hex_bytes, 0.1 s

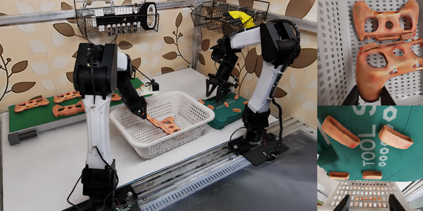R 231 527 928, -35 92 -20, 51 0 -86, 52. L -68 543 817, 40 91 8, 46 -12 -88, 28. Camera 634, 0 52 85, 100 1 0

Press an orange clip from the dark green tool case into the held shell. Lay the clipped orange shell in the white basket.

8008008008008008007067F37FC8227F87F97F8FFF
